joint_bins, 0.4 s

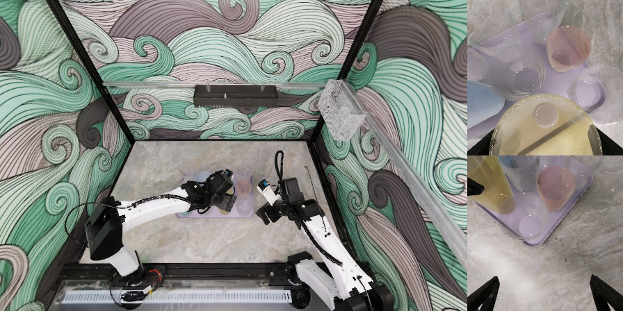R joints 16 54 43 -48 -14 -20, 222 -203 148, 44 36 -82, 63 -77 0, 96. L joints -55 98 73 -34 -15 -22, 274 -26 138, 50 -28 -82, -50 -87 0, 83. Camera -130 -64 879, 65 0 -76, 0 -100 0

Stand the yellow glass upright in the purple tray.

128 128 128 128 129 128 255 128 128 128 127 128 128 190
